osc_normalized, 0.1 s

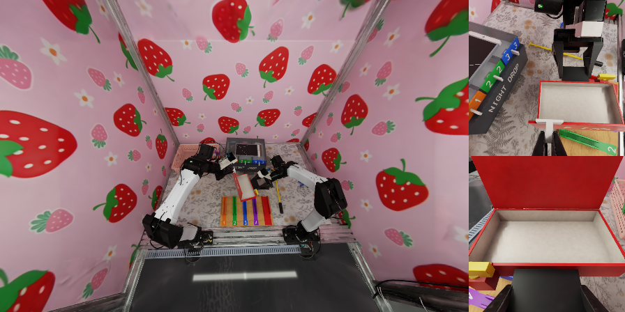R 248 -53 175, -23 91 -34, 97 25 -1, 60. L 270 94 289, 22 -75 -63, -96 -28 0, 6. Camera -119 87 893, 63 -2 -77, -3 -100 0

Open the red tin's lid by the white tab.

[0.000, 0.000, 0.000, 0.000, 0.000, 0.000, 0.59, -0.014, 0.060, -0.032, -0.029, -0.010, -0.003, 0.93]
